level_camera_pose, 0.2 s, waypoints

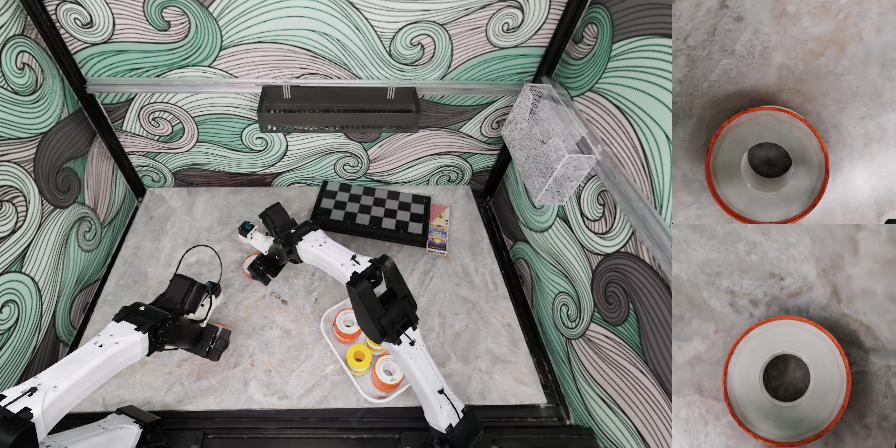R -187 828 559, -52 82 25, 47 3 88, 91. L -291 821 347, 9 95 30, 95 1 -32, 92. Camera 888, 0 77 64, 100 -1 0
R453707390448582525547503588091 L427705337509595530595501468092

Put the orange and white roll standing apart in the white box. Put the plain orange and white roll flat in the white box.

R453707391449581528549500587092 L425705338510594532595500469091
